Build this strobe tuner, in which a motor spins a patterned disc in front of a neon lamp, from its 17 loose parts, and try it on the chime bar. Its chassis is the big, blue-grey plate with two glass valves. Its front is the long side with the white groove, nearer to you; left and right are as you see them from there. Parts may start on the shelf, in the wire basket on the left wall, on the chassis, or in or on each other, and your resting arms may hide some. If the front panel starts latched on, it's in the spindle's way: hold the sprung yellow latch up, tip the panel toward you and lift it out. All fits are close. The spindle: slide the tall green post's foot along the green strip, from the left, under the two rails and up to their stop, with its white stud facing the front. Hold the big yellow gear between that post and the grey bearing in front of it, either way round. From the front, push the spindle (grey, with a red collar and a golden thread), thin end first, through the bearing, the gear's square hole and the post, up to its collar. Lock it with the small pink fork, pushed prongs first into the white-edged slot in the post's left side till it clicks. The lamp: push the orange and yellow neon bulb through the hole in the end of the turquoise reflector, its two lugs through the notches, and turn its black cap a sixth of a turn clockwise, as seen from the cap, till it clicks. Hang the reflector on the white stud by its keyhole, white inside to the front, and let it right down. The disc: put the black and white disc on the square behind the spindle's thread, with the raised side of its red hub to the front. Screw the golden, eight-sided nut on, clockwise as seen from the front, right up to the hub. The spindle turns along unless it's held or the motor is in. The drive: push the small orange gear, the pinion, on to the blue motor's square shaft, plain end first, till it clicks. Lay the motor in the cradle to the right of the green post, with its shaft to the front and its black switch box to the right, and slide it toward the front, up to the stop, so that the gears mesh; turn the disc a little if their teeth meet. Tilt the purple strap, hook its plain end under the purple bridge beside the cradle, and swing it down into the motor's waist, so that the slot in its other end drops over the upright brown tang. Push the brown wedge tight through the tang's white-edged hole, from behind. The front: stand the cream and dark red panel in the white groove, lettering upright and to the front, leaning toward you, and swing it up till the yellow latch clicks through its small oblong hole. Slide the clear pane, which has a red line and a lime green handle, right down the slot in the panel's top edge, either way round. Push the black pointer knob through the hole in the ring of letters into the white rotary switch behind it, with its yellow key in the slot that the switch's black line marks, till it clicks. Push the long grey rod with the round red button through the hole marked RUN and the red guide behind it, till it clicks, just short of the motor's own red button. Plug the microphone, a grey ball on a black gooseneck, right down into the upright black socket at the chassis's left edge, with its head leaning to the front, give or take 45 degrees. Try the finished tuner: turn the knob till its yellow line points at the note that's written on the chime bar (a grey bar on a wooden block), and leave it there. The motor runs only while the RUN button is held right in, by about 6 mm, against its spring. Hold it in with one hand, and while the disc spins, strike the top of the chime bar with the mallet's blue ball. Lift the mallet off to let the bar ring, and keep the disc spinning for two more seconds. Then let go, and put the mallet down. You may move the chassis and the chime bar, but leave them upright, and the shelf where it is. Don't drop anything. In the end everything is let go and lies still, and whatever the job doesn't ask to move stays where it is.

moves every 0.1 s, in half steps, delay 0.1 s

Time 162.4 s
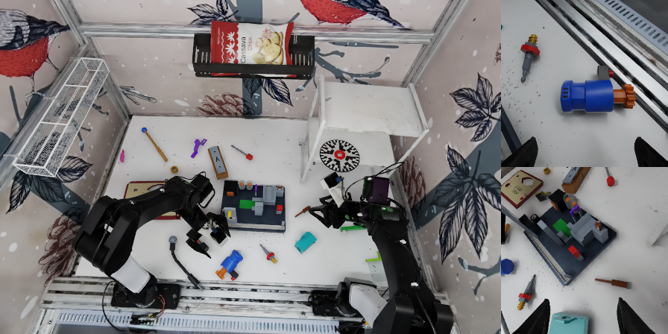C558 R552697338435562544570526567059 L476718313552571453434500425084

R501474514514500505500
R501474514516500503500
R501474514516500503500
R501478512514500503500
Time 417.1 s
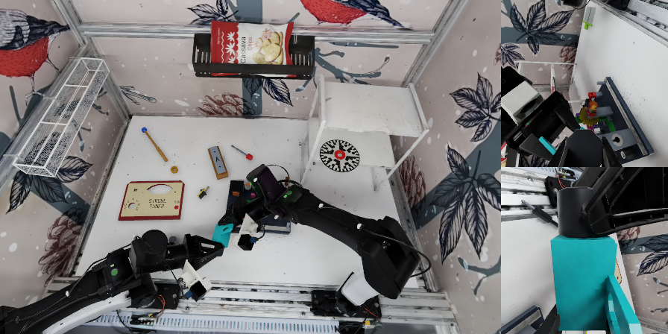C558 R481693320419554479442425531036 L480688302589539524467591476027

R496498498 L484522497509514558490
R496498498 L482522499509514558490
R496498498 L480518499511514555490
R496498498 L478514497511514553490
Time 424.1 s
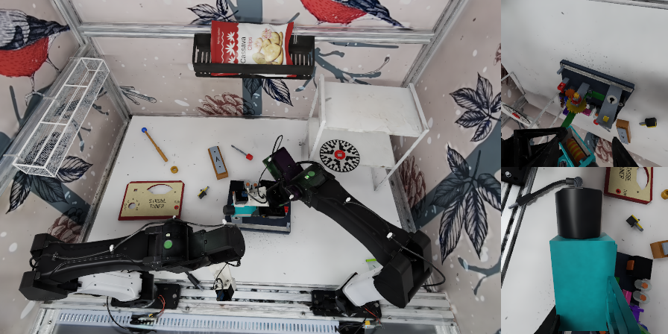C558 R504686330447584503490489599036 L493681305538582542410543498045

R580544540491534446490 L567490550535470476500
R582552540493530446490 L559492549533472478500
R583550544495526448490 L553490545531474478500
R579548552497526450490 L554496541531474480500
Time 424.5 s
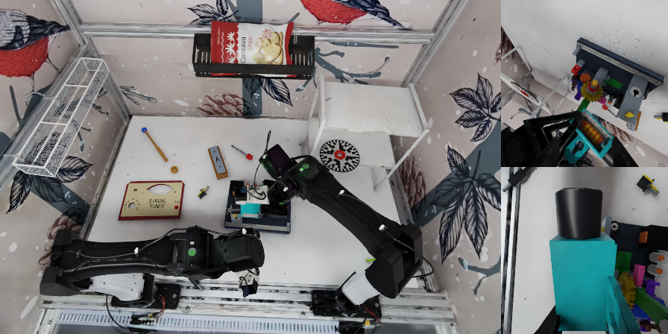C558 R509691331462592499498500600036 L503681310540572557414552495045

R573540548502522456490 L542498534525480485500
R567532548504516462490 L534496530523480487500
R561524549506512468490 L530492528521482487500
R557522553508512469490 L530494526521484489500
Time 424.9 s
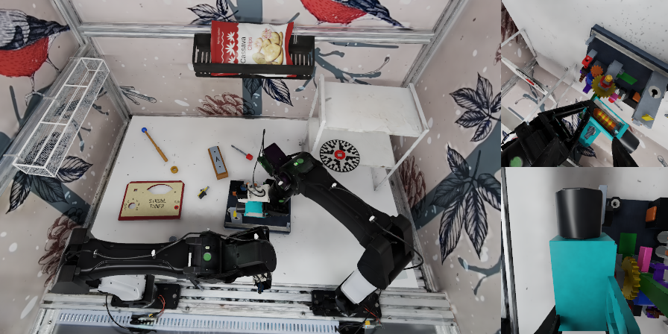C558 R513694334470595498504504600036 L508681313539565565417556494045

R555524551508510469490 L528494527519484489500
R555524549506508470490 L525492525519484489500
R555524549506508472490 L525490523519486489500
R555524549506506472490 L525490521517486489500
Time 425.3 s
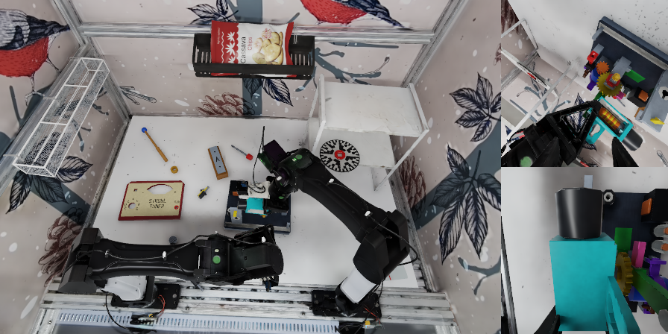C558 R514696337472596498507504600036 L511682314538560570419558494045

R554522543506506472490 L523488521517486489500
R550518539508504471490 L517486519514488491500
R550516535509504473490 L513484517512490491500
R550516533509504473490 L509482516510492491500
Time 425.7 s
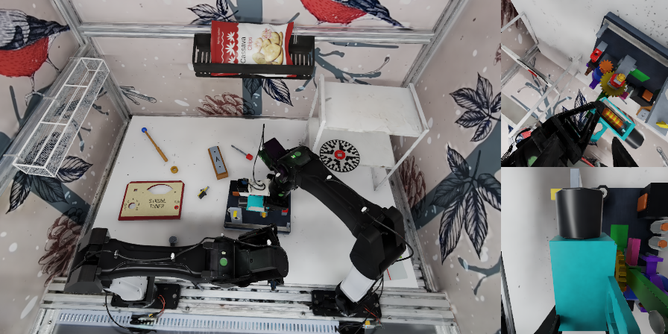C558 R514696338474596498508505600036 L513683315537558573419559494045

R550516533509504475490 L509482514510492491500
R548516533509504475490 L509484514510492491500
R544514530509502477490 L509484514510492491500
R533512522507500482490 L509486512508494494500
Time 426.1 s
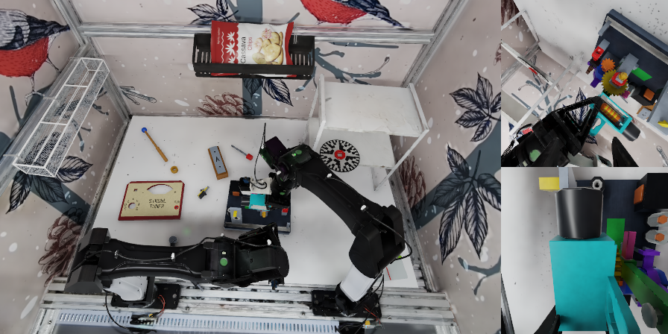C558 R517697340477597499510504599036 L513682316537556574420560494045

R525506513507500486490 L506492508506496496500
R517504509505500490490 L502496504
R510502505504500494490
R506500504
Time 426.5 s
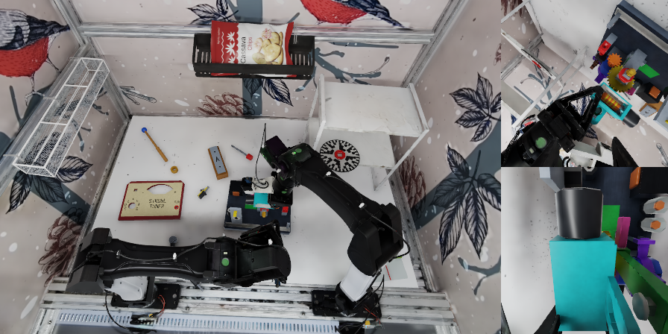C558 R520698342483599501509501600036 L514680317537553577422562494045

hold
L498504500
L498504498
L498504498
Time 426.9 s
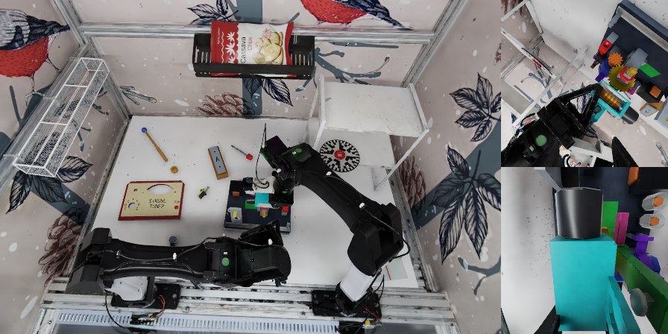C558 R521698343485599502509500600036 L514680317537552577422563494045

L498504498
L498504500
L498504500
hold
L500504498
hold
R498500504 L498504500
R501500510
R501500514 L500504498
R501502514 L500504498
R500502506
hold
